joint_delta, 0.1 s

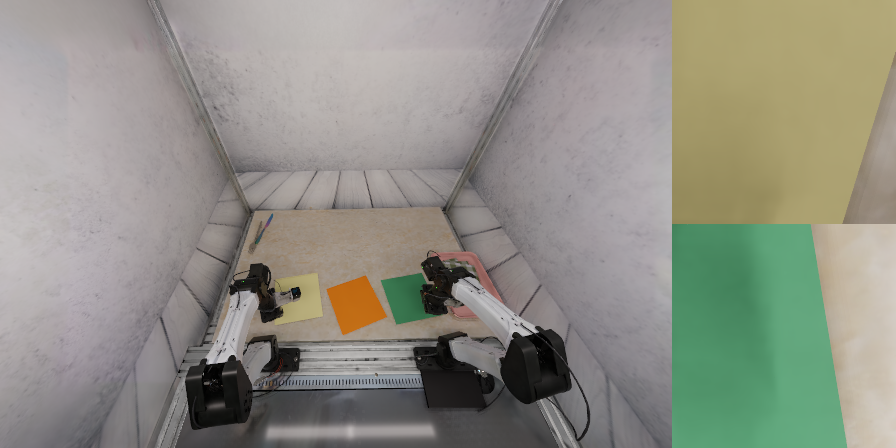R joints 12 64 41 -65 0 104, 157 -271 67, 2 0 -100, -100 3 -2, 32. L joints 6 56 38 -67 11 73, 146 289 75, 10 -18 -98, -93 -37 -2, 32. Camera -139 71 880, 67 0 -75, -1 -100 -1

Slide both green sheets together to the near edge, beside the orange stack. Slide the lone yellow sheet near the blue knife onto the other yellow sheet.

R399509568427499504501 L576530560455495472499
